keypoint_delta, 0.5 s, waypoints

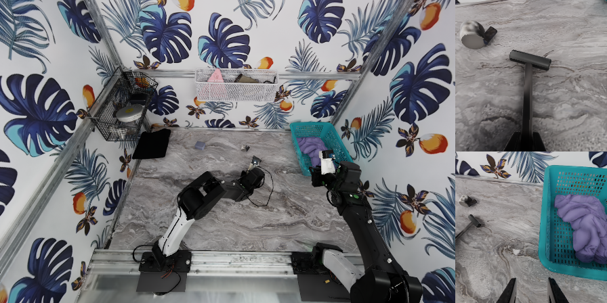R 379 676 450, -11 50 86, 99 -1 13, 28. L 142 852 541, 26 52 82, 95 1 -31, 9. Camera 881, 1 78 63, 100 -1 0

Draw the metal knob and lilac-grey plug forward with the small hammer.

R499500500497501500506502500 L505512502498499500516499496
